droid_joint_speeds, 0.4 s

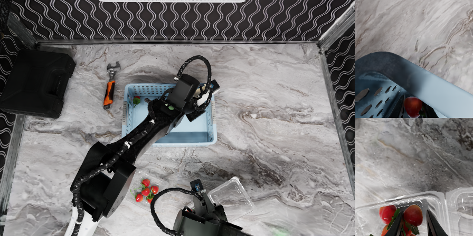R joints 70 90 45 -36 13 51, 129 -59 25, 26 8 -96, 31 -95 1, 31. L joints -34 141 106 -12 12 22, 497 -71 19, 42 -53 -73, -85 -52 -11, 21. Camera 179 29 772, 32 -2 -95, -1 -100 2

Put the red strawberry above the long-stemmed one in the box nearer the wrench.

[-0.01, -0.39, 0.43, -0.62, 0.08, -0.27, 0.68, -0.01, -0.44, -0.08, -0.41, -0.12, -0.20, 0.83]
